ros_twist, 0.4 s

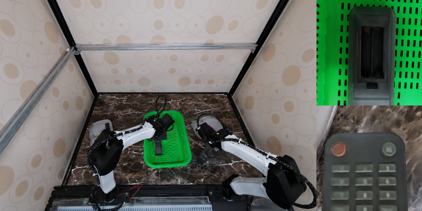R 234 -279 103, 37 -43 -83, -77 -64 -1, 47. L 297 60 91, 37 0 -93, 10 -99 4, 63. Camera -129 65 881, 65 -1 -76, -1 -100 1

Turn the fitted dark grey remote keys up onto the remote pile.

right_twist: {linear: {x: -0.002, y: -0.001, z: -0.009}, angular: {x: 0.00, y: 0.00, z: 0.00}}
right_gripper: {position: 0.002}
left_twist: {linear: {x: 0.000, y: 0.000, z: 0.000}, angular: {x: 0.00, y: 0.00, z: 0.00}}
left_gripper: {position: 0.062}
